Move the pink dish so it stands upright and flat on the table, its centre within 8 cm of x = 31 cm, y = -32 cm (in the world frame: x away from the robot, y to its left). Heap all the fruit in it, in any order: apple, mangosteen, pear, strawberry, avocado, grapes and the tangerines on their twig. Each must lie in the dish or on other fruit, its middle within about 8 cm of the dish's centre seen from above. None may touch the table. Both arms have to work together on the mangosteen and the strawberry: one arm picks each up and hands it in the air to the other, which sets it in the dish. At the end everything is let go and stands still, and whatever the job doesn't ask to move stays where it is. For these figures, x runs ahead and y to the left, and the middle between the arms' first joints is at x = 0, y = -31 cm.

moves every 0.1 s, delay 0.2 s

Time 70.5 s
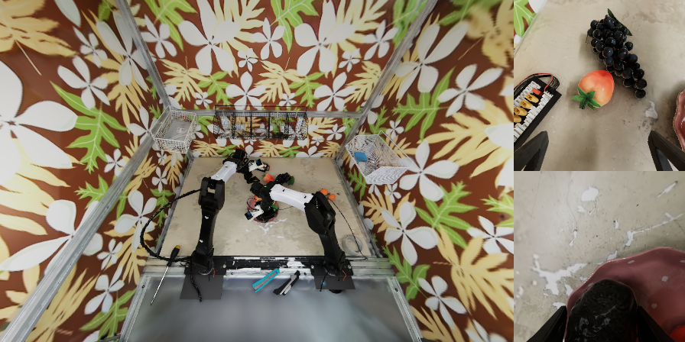C550 R510713341488598484452508587066 L503700408572568515517505401094

R518437520501512505500 L530525512
R533429529501529511500 L534523513
R544424535500544516500 L534520513503499498500
R551426536498555521500 L528513514503498498500
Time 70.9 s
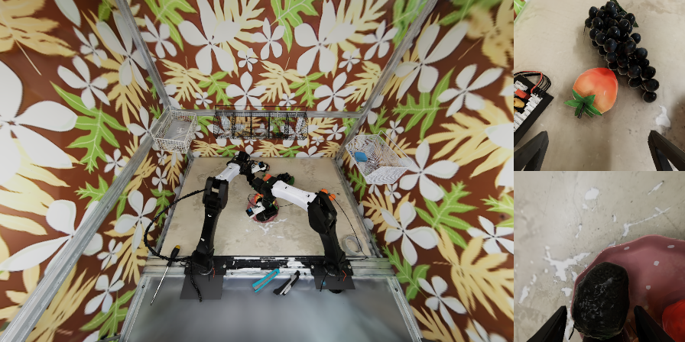C550 R512705343486598483456510589066 L509708410571569513516503401094

R551433536496559523500 L523509515504498498500
R546439537494558525500 L518504514504498498500
R542441539494557527500 L515501512503498498500
R537444538496551527500 L510498509503498498500
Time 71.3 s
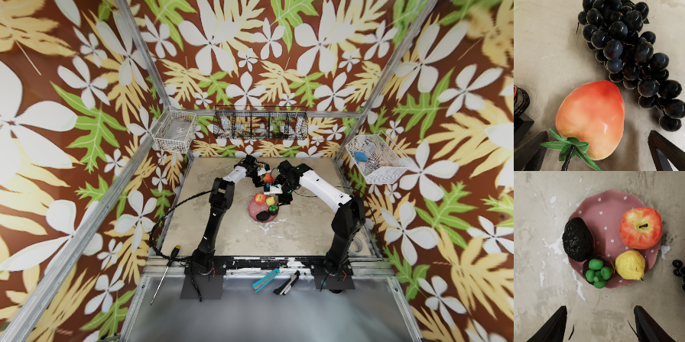C550 R533682356461592498514508599066 L517717412571569513515503401094

R534446534497545527500 L507496507503498498500
R525452528499536523500 L505495505502499498500
R520458524500529520500 L504495504
R510469516501518514500 L504496503
